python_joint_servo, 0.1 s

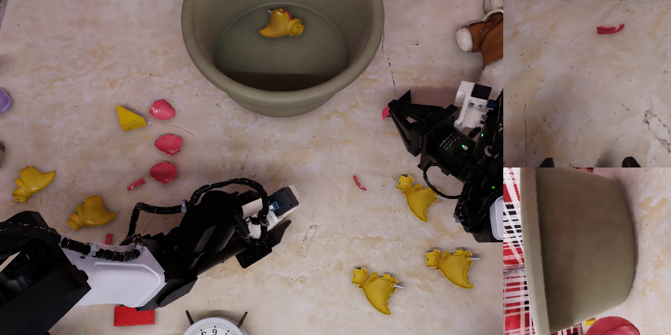R joints 2 105 30 59 -36 79, 407 -190 104, 75 62 -24, -17 -16 -97, 7. L joints -50 100 28 38 -1 15, 258 -1 39, 53 -63 -57, -83 -51 -20, 44. Camera -7 -1 850, 39 4 -92, 2 -100 -4
right.servo_j([0.035, 1.833, 0.518, 1.032, -0.631, 1.385])
right.gripper.move(0.007)
left.servo_j([-0.866, 1.741, 0.495, 0.655, -0.016, 0.268])
left.gripper.move(0.044)

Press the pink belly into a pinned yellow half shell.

right.gripper.move(0.003)
left.servo_j([-0.789, 1.469, 0.321, 0.694, 0.038, 0.445])
